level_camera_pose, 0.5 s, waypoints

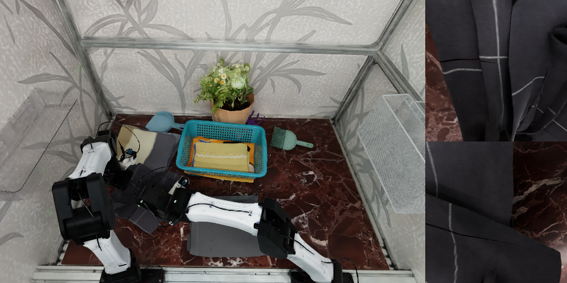R -157 807 341, -32 86 40, 81 46 -35, 11. L -318 806 421, -1 100 -2, 95 0 -31, 9. Camera 891, 2 78 62, 100 -2 0
R461702335468586540581546465011 L420701355499600498595500469009

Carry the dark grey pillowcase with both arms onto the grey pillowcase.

R484692319467587536586543473000 L442691335499600498598501479000
